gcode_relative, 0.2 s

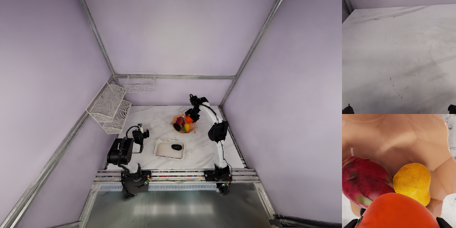R 433 -124 149, 6 21 -98, -71 -68 -19, 74. L 366 327 60, 90 13 -42, 10 -99 -8, 93. Camera -130 68 890, 64 -2 -77, -1 -100 2

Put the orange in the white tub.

T1 G91 G1 X-22.9 Y11.3 Z0.5 A-1.4 B0.7 C0.6 S68.5
